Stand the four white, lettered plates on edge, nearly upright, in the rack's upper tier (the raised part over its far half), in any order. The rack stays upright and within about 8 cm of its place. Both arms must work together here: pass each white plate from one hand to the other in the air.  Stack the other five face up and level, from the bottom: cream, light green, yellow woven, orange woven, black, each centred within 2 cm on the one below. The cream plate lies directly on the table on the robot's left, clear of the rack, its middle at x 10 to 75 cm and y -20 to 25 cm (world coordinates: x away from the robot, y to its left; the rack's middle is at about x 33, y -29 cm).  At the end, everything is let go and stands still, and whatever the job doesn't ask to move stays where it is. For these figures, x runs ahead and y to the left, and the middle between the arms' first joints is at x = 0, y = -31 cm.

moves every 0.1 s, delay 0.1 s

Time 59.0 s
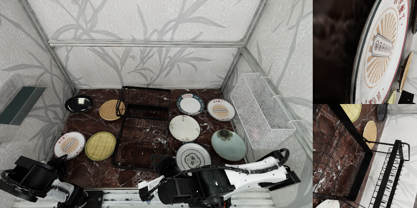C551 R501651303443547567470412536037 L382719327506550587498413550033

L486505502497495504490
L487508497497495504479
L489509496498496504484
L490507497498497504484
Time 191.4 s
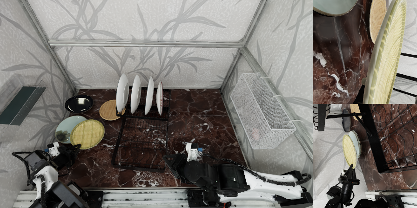C551 R508662304433550554538586467028 L404697334534540585515408537005

L459481533505471501496
L453478536505470503496
L452477534506472504496
L455476529506475505496
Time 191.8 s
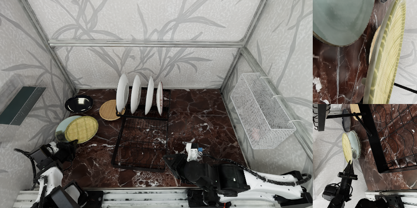C551 R508662304433550554538586467028 L397698342515544588501411545005

L458473526508480507496
L462468525509484509496
L466466525510488510496
L470466523511490510496
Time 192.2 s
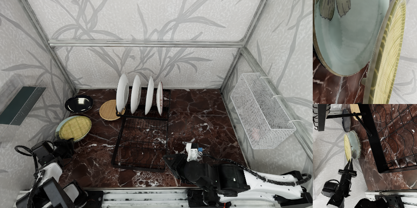C551 R508662304433550554538586467028 L389701346500550587489414549005

L474466522511492510496
L477467520510494509496
L479466520510495510496
L479466520511495510496
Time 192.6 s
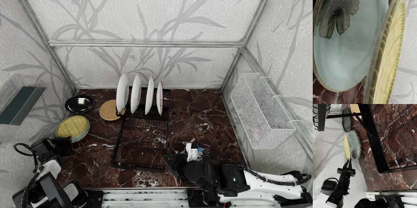C551 R508662304433550554538586467028 L385701348493551586486414550005

L480468520510495510496
L482468518510496509496
L484466517511497509496
L486466516512498510496
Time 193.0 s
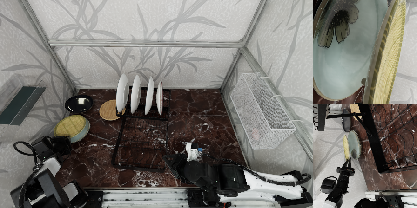C551 R508662304433550554538586467028 L383701350490552585485415550005

L488467516512499510496
L488467515511500509496
L489468515511500509496
L490471514510500508496
